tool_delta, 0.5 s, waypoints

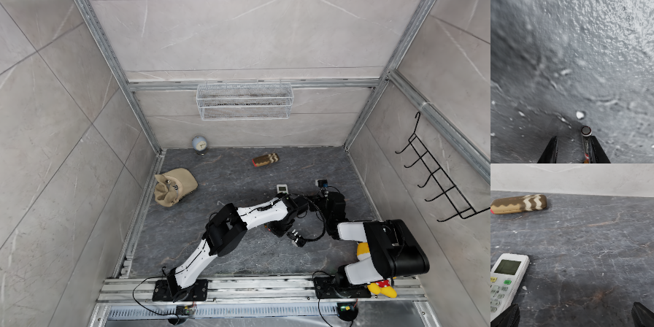R 314 822 482, -15 44 89, 99 1 16, 96. L 143 875 325, 0 100 1, -73 0 -69, 28. Camera 907, -1 78 63, 100 1 0

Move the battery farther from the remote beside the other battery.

R500500500 L478514500498500481502
